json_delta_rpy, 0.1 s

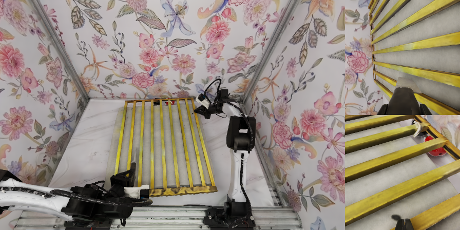R 557 -200 98, 31 81 -50, 93 -36 0, 0. L 127 118 172, 82 -33 -47, -49 1 -87, 33. Camera -126 -41 842, 66 -1 -75, 0 -100 1

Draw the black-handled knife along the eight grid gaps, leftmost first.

{"right": {"rotation": {"roll": 0.0, "pitch": 0.0, "yaw": 0.3}}, "left": {"position": {"x": -6.8, "y": -0.7, "z": 0.9}, "rotation": {"roll": 0.1, "pitch": 0.5, "yaw": 0.0}, "grip": 0.00}}
